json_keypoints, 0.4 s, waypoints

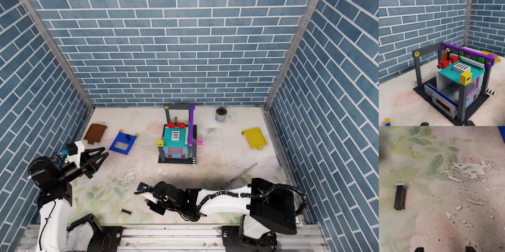R 126 89 115, 31 74 -59, 94 -33 8, 35. L 245 257 264, 68 -73 -4, -73 -68 0, 31. Camera -120 -86 875, 63 1 -78, 0 -100 -2
{"right": {"points": [88.3, -0.4, 185.8, 99.6, 97.8, 112.4, 151.6, 79.8, 117.1]}, "left": {"points": [163.0, 345.0, 269.1, 226.2, 240.0, 264.1, 263.2, 274.5, 263.8]}}

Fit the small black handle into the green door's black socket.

{"right": {"points": [28.7, 33.0, 110.5, 38.6, 139.5, 49.5, 90.8, 120.3, 49.7]}, "left": {"points": [162.9, 344.9, 269.2, 226.0, 239.8, 264.2, 263.5, 274.8, 263.7]}}
